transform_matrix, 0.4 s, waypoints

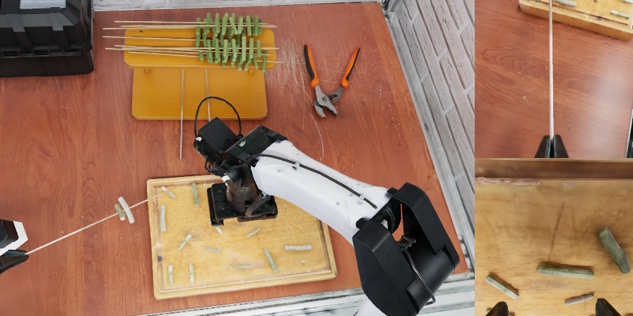R 234 -103 59, -8 -2 -100, 12 -99 1, 66. L 158 268 104, 30 -64 -71, -90 -43 0, 1. Camera -4 -5 872, 40 -11 -91, -5 -99 10
right matrix: 0.990 0.117 -0.078 0.234 0.116 -0.993 -0.017 -0.103 -0.080 0.008 -0.997 0.059; gripper: 0.066
left matrix: 0.308 -0.902 0.304 0.158 -0.640 -0.432 -0.635 0.268 0.704 0.001 -0.710 0.104; gripper: 0.001

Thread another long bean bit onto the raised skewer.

right matrix: 0.997 -0.079 -0.014 0.245 -0.079 -0.997 -0.004 -0.114 -0.013 0.005 -1.000 0.057; gripper: 0.067
left matrix: 0.311 -0.901 0.303 0.157 -0.640 -0.435 -0.634 0.267 0.703 0.003 -0.711 0.104; gripper: 0.000
